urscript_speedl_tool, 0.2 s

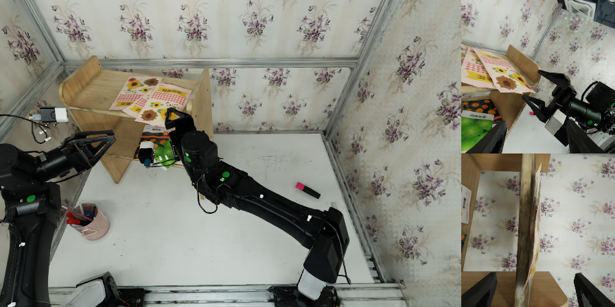R -149 447 484, -47 -3 88, 0 -100 -3, 79. L -290 420 404, 82 -9 57, 46 -48 -75, 61. Camera 884, 1 76 65, 100 -1 0

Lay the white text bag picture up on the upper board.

speedl(in_tool([0.001, -0.002, 0.001, 0.00, 0.00, 0.00]), a=5) # right
rq_move(28) # right
speedl(in_tool([0.000, 0.000, 0.000, 0.00, 0.00, 0.00]), a=5) # left
rq_move(79) # left
